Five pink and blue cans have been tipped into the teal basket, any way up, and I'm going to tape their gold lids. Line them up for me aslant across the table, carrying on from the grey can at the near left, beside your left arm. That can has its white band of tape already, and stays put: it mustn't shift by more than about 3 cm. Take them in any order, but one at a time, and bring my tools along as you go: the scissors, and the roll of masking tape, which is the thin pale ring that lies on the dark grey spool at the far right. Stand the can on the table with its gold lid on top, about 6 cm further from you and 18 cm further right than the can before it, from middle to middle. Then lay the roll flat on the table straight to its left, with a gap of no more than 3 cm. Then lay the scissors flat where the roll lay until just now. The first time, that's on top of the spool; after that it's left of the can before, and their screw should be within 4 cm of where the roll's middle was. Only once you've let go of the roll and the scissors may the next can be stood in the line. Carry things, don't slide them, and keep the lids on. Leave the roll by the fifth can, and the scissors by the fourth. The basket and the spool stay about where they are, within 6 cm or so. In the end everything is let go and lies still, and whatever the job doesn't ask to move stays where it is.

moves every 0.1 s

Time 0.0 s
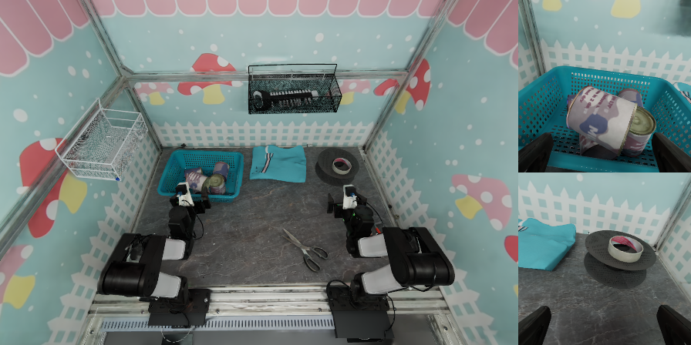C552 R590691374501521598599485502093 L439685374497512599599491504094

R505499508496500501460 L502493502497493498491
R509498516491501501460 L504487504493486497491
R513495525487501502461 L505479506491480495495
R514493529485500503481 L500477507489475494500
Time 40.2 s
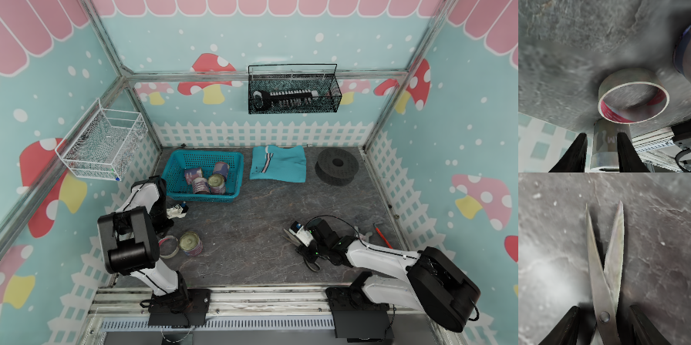C552 R546720329462586533566501575041 L408705334480595476572498431030

R501502500 L501493507504500501500
L501496504
L501498502
hold
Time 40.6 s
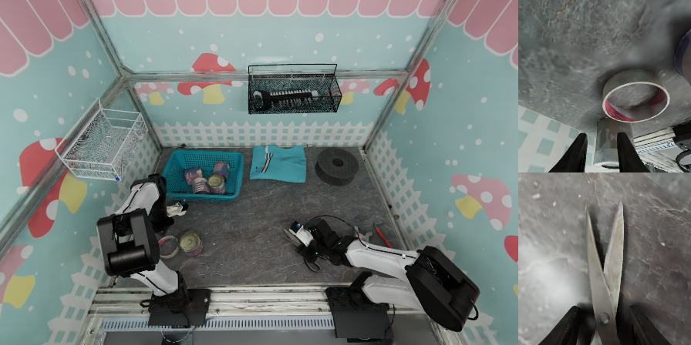C552 R546720329462586533566501575041 L408703336478595479572501431030

R501502499
hold
R501501499
R501501499
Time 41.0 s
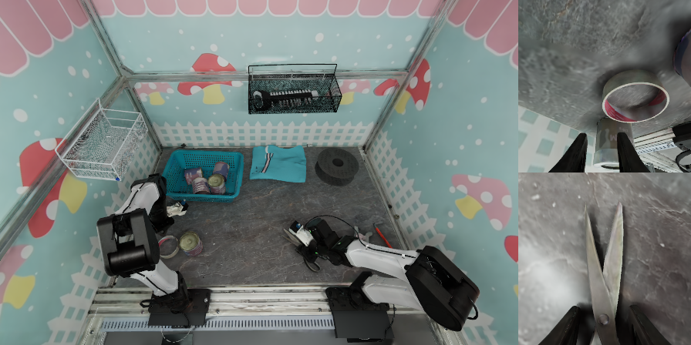C552 R545720329462586533566500575041 L409703336479596479573501431030

R501501499
R501501499499500499460
R501501499499500499460
R502501499499500499479
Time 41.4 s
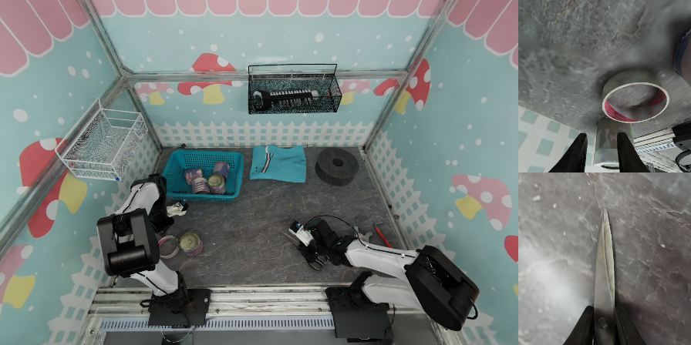C552 R545720329461586533566501575016 L409703336479596479573501431030

R502501498499500499484
R502501498499500499484
R502501499499500499484
R502501498
R502501498
R501501499
hold
R501487500500502500490 L503496504501500499540
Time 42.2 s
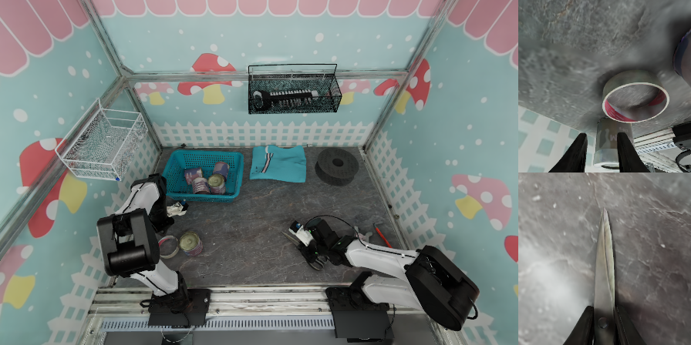C552 R545720329462586533566501575016 L409703336479596480572501431039

R501474500500503500490 L507491509502500499540
R506464510500508500490 L509486512503499498540
R507458522502512501490 L511484510503498498520
R508458530503514503490 L510486506502498498511
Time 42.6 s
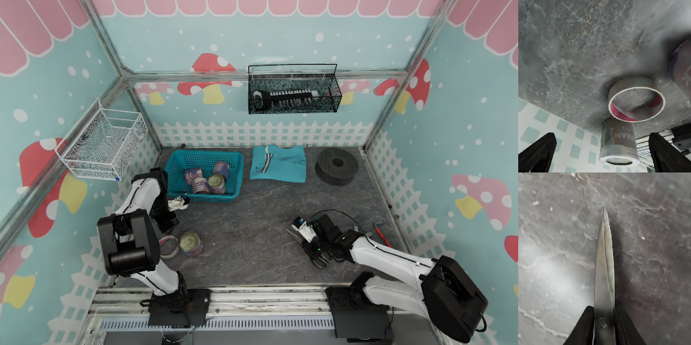C552 R549713330467589532571501570016 L411699341479597484572504431088

R512463535503515503490 L511485506502498497500
R515466537503515503490 L512482508503498497500
R515467541504515503490 L513479510505498497500
R508474533505510503490 L510485506503498497500
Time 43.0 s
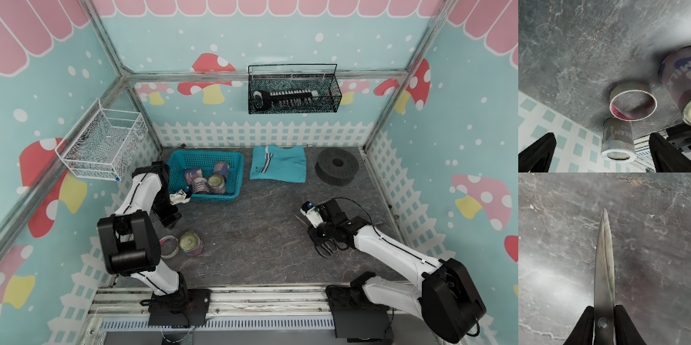C552 R556705340474590536582501557016 L414693345482598488572506431088

R508475534505510503490 L511487507503497497500
R510475537505512503490 L512486510503497497500
R514470545506515503490 L515484515504498496500
R509473539507511504490 L512489511503498497500
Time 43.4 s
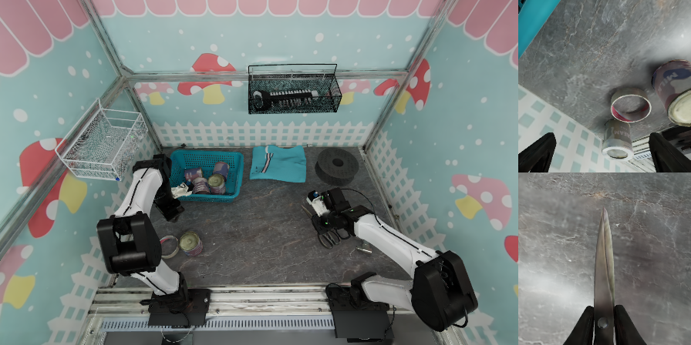C552 R561701348480590538589501546016 L418687349484599494573508432088

R510474539507511503490 L512494511501497496500
R512475540506512503490 L514496512500497496500
R516473547507515503490 L516493518502498496500
R511475540508511503490 L512495514502498497500
